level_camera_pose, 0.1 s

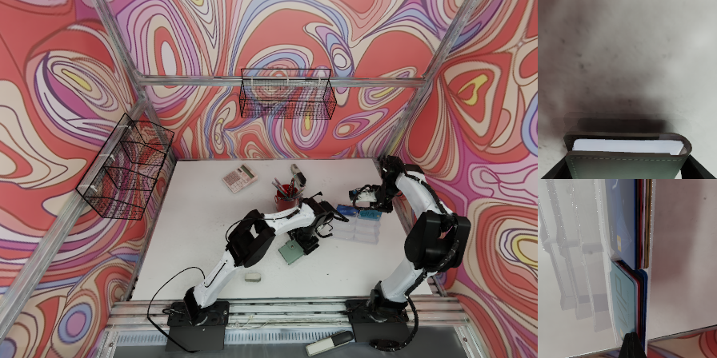R 421 749 467, 2 100 9, 17 -9 98, 0. L 131 861 356, -8 99 -7, 61 -1 -79, 72. Camera 888, 0 77 63, 100 -1 0
R605687367502600509517491598000 L533715339492599493561499421072

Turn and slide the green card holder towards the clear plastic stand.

L536715337492599487580499440068
